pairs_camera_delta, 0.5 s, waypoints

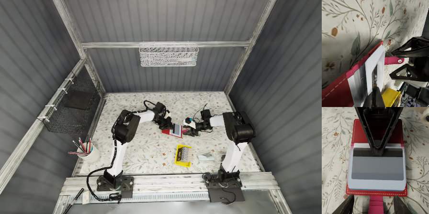R 174 170 955, -82 29 48, 11 -75 65, 52. L 87 153 956, 76 50 42, 64 -42 -64, 4. Camera 876, -1 -64 -77

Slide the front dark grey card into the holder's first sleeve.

R: position x=+0 y=+0 z=-1 rotation rx=-0.1 ry=-0.3 rz=+0.3 grip=+1 | L: position x=-25 y=+19 z=+20 rotation rx=-1.3 ry=-1.9 rz=+0.4 grip=-4
